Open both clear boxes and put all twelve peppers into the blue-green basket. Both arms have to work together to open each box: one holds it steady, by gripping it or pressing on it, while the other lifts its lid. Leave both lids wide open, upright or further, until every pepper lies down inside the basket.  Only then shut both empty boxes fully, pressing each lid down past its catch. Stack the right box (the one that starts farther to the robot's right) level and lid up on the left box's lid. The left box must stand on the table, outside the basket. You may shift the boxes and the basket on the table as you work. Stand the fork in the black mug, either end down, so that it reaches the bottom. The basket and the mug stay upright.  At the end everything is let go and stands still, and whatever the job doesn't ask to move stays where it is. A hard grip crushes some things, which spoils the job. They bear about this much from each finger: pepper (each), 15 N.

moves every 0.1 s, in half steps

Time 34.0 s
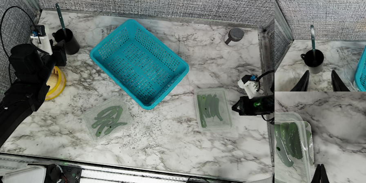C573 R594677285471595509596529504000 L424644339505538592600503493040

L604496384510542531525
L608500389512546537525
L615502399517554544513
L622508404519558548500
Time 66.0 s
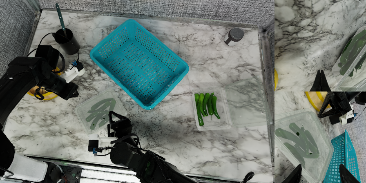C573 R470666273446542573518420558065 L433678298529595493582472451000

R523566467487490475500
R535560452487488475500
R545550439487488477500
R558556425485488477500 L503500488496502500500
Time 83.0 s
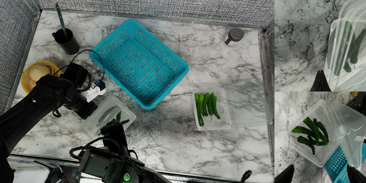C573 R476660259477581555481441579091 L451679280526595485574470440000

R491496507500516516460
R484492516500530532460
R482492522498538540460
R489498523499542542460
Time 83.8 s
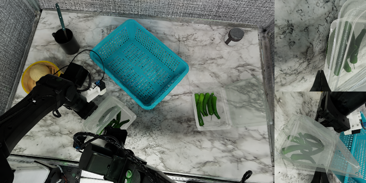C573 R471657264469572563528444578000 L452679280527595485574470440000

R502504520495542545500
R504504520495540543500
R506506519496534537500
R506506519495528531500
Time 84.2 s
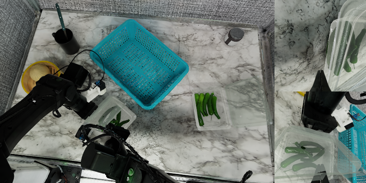C573 R471657267468567567550452572000 L452679280527595485574470440000

R487494530499520524500
R468478542502516520500
R447468552504512518500 L473492491496508502500
R434468558506510515500 L446482482492514505500
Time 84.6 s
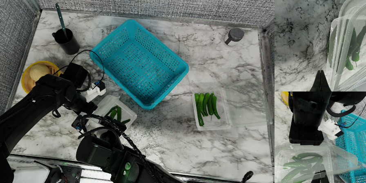C573 R467652272465562570562459567000 L451679280526595485574470440000

R436490559505508511500 L408458484491518505500
R438506559503508508500 L382436489492524503500
R436522559502508504500 L369414501498524500500
R434530560502506504500 L367406503502524498500
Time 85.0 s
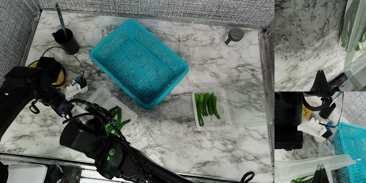C573 R454647283464557574568462562000 L432671280527594480573466440000

R445540548 L373414502504516500500
R456546541500504498500 L380424503506506499500
R465546532 L404446503504500502500
R467544528 L424462504504496504500
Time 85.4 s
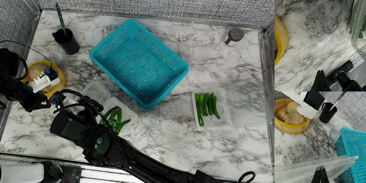C573 R447650290464555575570463561000 L413659283529595486575469442000

R482540516 L458482501
R491536509 L480492498498506502500
R496534504 L490498499496506502500
R496532504 L492498501496506502500
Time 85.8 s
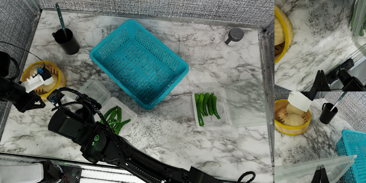C573 R446651291464555575571463560000 L410658283529595487575469442000

R496532504 L492500503498504504500
R496532502 L492500503
R498530502 L492500503
R500520502 L494500503
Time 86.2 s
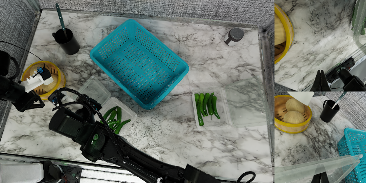C573 R445654291465556575570462561000 L410658283527595486575470441000

R500508500
hold
hold
hold
R518498484500500498509
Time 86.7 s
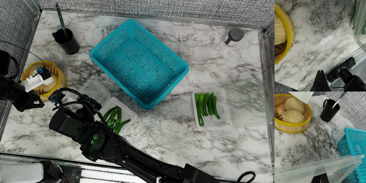C573 R445655291465556575570462561000 L409658283527595485575470441000

R536496466498498496500
R581486453495498492500
R613456449495500494500
R638430456496502500500
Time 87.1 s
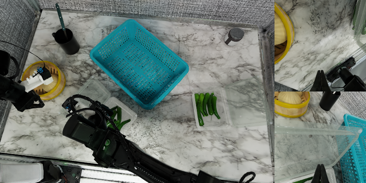C573 R458657285470561573567460562000 L409658283527595485575470441000

R653428465496504502500
R668456473492508501533
R674482476490510497533
R672502473486510498517
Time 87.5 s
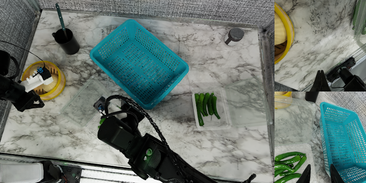C573 R481649283473561574572462558033 L409658283527595485575470441000

R670508471484510498500
R668514471482512500500
R666518471480514502500
R664528470476518505500
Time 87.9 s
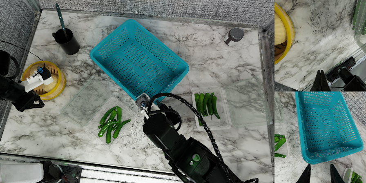C573 R514648282481566573580467550033 L409658283527595485575470441000

R662536470474520505500
R660542474471526507500
R658546476469530508500
R654554489465538508500
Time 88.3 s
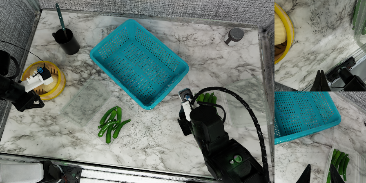C573 R543651283494572569591475533033 L409658283527595485575470441000

R651562497461542508500
R629576506456540507500
R612584512454536505500
R572566512464524506500
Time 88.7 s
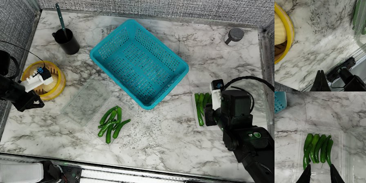C573 R567662285511584553597480512033 L409658283527595485575470441000

R543550509473514507500
R514522498485504506500
R500506496492500505500
R491496491496496504500
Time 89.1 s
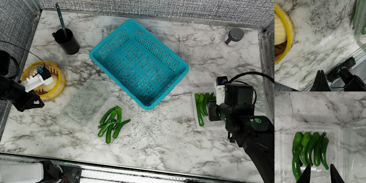C573 R573669287514589543598482506033 L409658283527595485575470441000

R491494491496496504500
R491494491496496504500
R491494491
R493496491
R495496492
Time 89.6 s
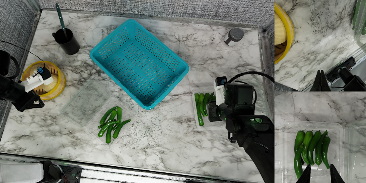C573 R572669286512590542598484508033 L409658283527595485575470441000

R498496496
R498494498
R500494502
R500496502
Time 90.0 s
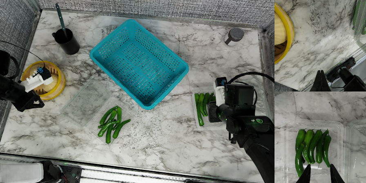C573 R572669286511590542598484508033 L409658283527595485575470441000

hold
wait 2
R500520504494504501495
R499540508486508504495
R503562508478510502495
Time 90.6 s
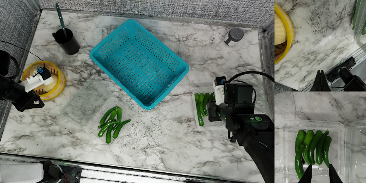C573 R572669286511591541598485508028 L409658283527595485575470441000

R504578504474510501495
R508572497476508501495
R508560499480508500500
R508546503484506500500
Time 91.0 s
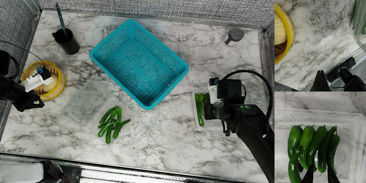C573 R572680286511595528599486509023 L409658283527595485575470441000

R506542503486506500500
R508542499486506502500
R508544495486506500500
R508534495490506501500
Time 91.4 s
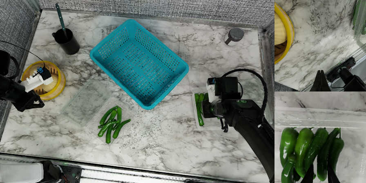C573 R573685287511597522599487508023 L409658283527595485575470441000

R504526496492504501500
R503522494494504501495
R503522492494504501495
R503522492494504501495
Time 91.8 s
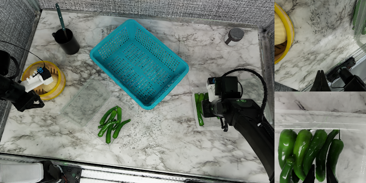C573 R573685287511597522599487508018 L409658283527595485575470441000

R501522490492504501500
R501520490492504501500
R501518490494502501500
R501516490494502501500
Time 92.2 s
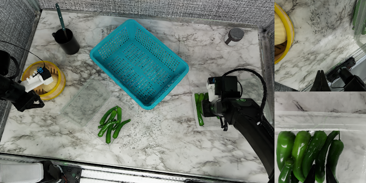C573 R573686288512597522599487507017 L409658283527595485575470441000

R501516488494502499500
R501516488494502499500
R501516488494500499500
R503516488494500501500
R503516488494500501500
R501516488494500499500
R501516488494500499500
R501516488494500499500
R503516488494500499500
R501516488494500499505
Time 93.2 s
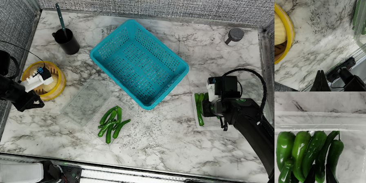C573 R573686288512597522599487506017 L409658283527595485575470441000

R501516488494500499505
R503516488494500499500
R503506490
R501502492
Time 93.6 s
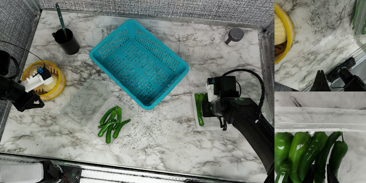C573 R573687287511597520599487507020 L409658283527595485575470441000

R499502490
R501506492
R501510492494500501500
R501510492494502501495
R499510492496500500495
R499510494496500500495
R501508494
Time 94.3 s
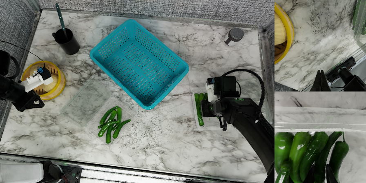C573 R573687287511597520599488507018 L409658283527595485575470441000

R501510492
R501510492
R501508494496500498509
R501508494
R501508494
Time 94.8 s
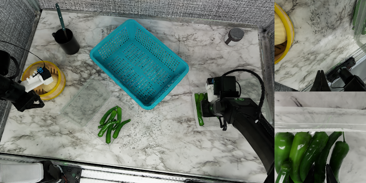C573 R573687287511597520599488507018 L409658283527595485575470441000

R503508494
R503508494
R503508494
R501508494
R501508494
R499492494502500500500 L501480510513492511509
R499476494508500499500 L502462522525484521500
R495448494518498500500 L525420525552478530500
R492420497528496499500 L545386523572476536500
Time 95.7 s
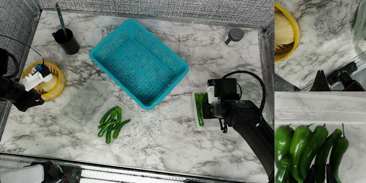C573 R573687286511597521599488507018 L411653285521598496579480442000

R486398502534496500500 L580378509585474525533
R480390500534496502500 L599384503588472512533
R464398498527494507500 L617432499570472494517
R451406493517494510500 L625468504556472482500
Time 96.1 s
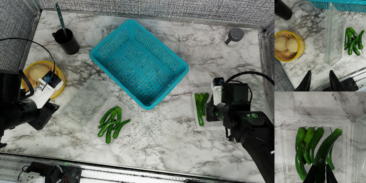C573 R571673285510593536599487506018 L430635280514592537580512441033

R430416506504490514500 L626518510532472478500
R414412524498488516500 L628546514520472478500
R401414547496488517500 L617572517507472487500
R395430552490486515500 L610590514502472496500
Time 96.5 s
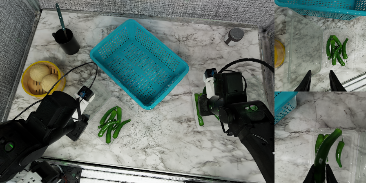C573 R558660290501593536599493513018 L454648273518590539582509443033

R405444549491488513500 L588600516497474506500
R415444548497488510500 L570602514498478514500
R438446535503492510500 L544580519502480514500
R451448532507494507500 L530560519503484512500
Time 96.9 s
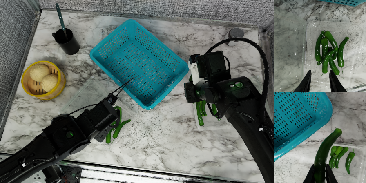C573 R546656298496595532598497519018 L463664271507595531583511446033

R470460517507496505500 L517528524509488505500
R479470510507498505500 L511508525512492503500
R487476506504498504500 L507496523514494500500
R487476506506498503500 L506494519514496500500
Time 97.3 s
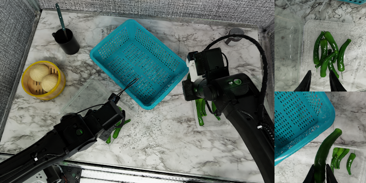C573 R544654299495594533598498520018 L465668271504595530585512449033

R487474508506498503500 L504496520512496501500
R487474508507498505500 L504496520512498501500
R489476507506498503500 L502496516510498501500
R492482505504498504500 L501498510506498501500
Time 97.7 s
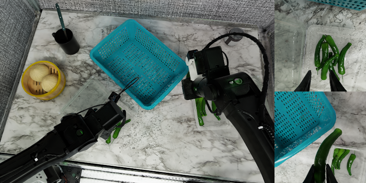C573 R543652300494594534598499520018 L466668273504594534586515451033

R496488502 L500500504
R498492500
R500494500
hold
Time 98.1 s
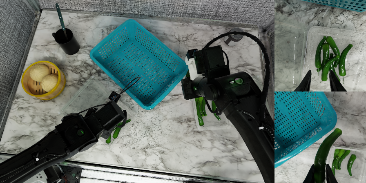C573 R542651300493594534598500521018 L465668274503593535586516451033

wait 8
R483496506500524504500 L498516500494496505495
R467498512499548508500 L496530500491492507495
R430504526499566512500 L490544501487490513495
R410524538496576515500 L488546503487492513495
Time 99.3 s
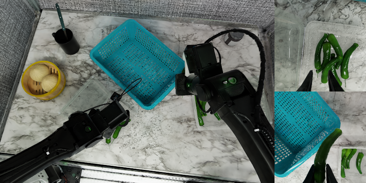C573 R534647303493592538600506504018 L465673273497595531586518452026

R404552545493586513500 L487546508487492513495
R412568544491592513500 L487544508487492513500
R424586543493592507500 L489536511489492511500
R430598540494588505500 L493528511493494509500
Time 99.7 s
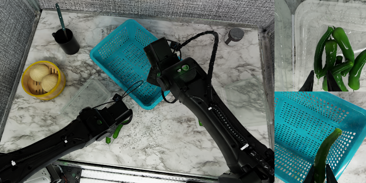C573 R515654310499593537593514467018 L462681273487596523585523453023

R449626528491572495500 L497518512495494507500
R467648514486558485500 L500514514496494504500
R496640504484540482500 L498514516496494504500
R514622500484526480500 L496514515496494504500
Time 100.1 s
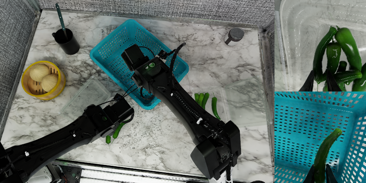C573 R507673313509595530583509445018 L462685274483596521585525454023

R524598499486516479500 L495516513494494505500
R525582503488512481500 L495522509493496507500
R523564504492508485500 L493520507494496505500
R524550497492506485500 L492520505494496505500
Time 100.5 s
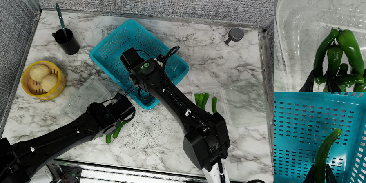C573 R507681313513596526581505441018 L462685274481596519585526454022

R524536495494504487514 L492518505496496502495
R526534497494504487512 L492518505496496502495
R526534497494504487506 L492516505496496502495
R526534497494504487500 L494510501
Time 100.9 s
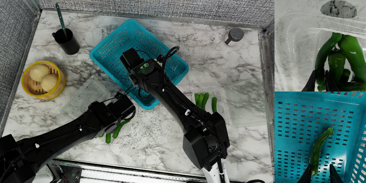C573 R507682313515596525581503441030 L462687275480596518585526454017

R519532494495504489500 L494506501
R515524494497502490500 L494504501
R509512495497502494500 L496504498
R509510495 L496504498
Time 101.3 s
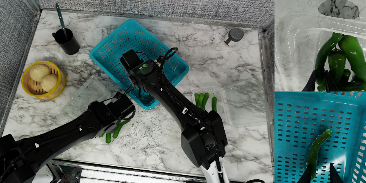C573 R509684313518595525580501440030 L462687275480596518585526454016

R507510493 L496504498
R505510493 L496504498
R505510493 L496504498
R503510494 L494504499
R503510494 L496504498
R503508494 L496504498
R505508493 L496504498
R503508494 L496504498
R501486492500498500500 L500492498502500496500
R499464490504496504500 L504478496505502491500
R504420485511490507500 L511454493512506485500
R510378481517484510500 L519430490518508478500
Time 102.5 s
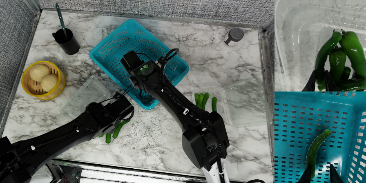C573 R511683311520595524580498441030 L461685275483597520586524455016

R526334483525474511500 L527410489521512471500
R538300494536466516500 L531404487523514469500
R566304495538456512500 L514404482517514472500
R594324498537452504500 L498406482511514477500
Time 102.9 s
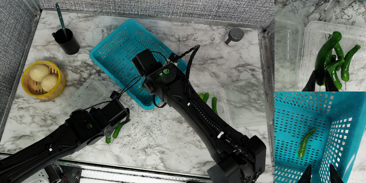C573 R518665306515594531587502451030 L465673274497595530587517454016

R616372495531448492500 L481400492504514479500
R624406492526442485500 L472394501498516482500
R625440486520440478500 L471384529494514485500
R623456488517440476500 L479378547492514487500
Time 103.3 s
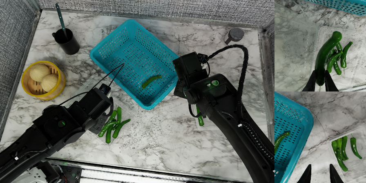C573 R547656298519592535595492471030 L460657278507595530588508453016

R615480483511446477500 L485386560492512487500
R611500482507450477500 L489400566493510491500
R593518484500460484500 L494418555497510490500
R577528487497470490500 L497424545501510490500
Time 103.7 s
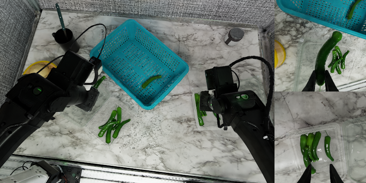C573 R567663289525593528597477488030 L457644290511595528589503455016

R545518503502478496500 L501436526505510491500
R524512513504484502500 L504442520507508491500
R499494528513486505500 L507460507507508493500
R492486533517490506500 L506470501506508495500
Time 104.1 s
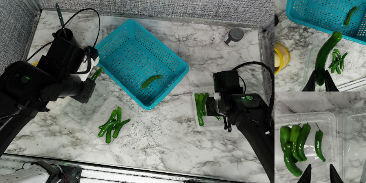C573 R575670285528594520596472495030 L456638295514595529589501454016

R486476534519492508500 L508476497506508495500
R486472534521492508500 L508476499506506495500
R486472534521494508500 L508474501508506495500
R486472534521494508500 L508474501508506495500
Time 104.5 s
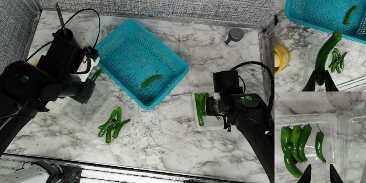C573 R575671286527594521596473497030 L456637295515595529588500453016

R489472527519496508500 L506478501506504495500
R492474521517496506500 L504482500506502497500
R496478515512498503500 L502488498
R497488508506500501500 L502492496
